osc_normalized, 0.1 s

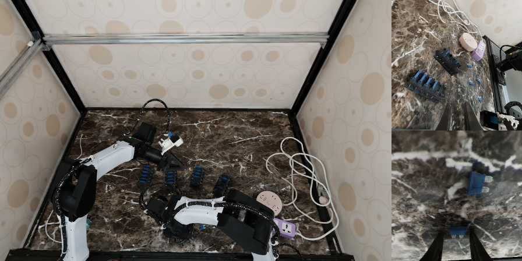R 128 -14 13, -2 -1 -100, -14 -99 1, 34. L 344 -20 138, -19 -88 -44, -82 -11 57, 15. Camera -100 -74 929, 62 -1 -79, -2 -100 -1

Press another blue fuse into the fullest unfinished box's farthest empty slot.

[0.000, 0.000, 0.000, 0.000, 0.000, 0.000, 0.29, 0.000, 0.000, 0.000, 0.000, 0.000, 0.000, 0.66]
